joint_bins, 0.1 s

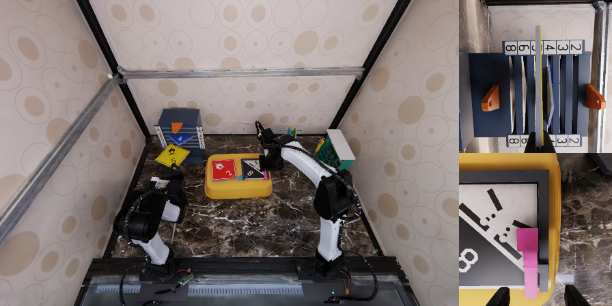R joints 27 114 102 -65 6 24, 398 -128 131, 24 1 -97, 2 -100 0, 44. L joints -10 97 20 77 -28 -89, 398 314 156, 95 30 0, 0 -1 100, 5. Camera -123 54 879, 64 0 -77, -1 -100 -1

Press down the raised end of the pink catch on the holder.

128 128 128 128 128 127 119 128 129 129 128 128 128 0
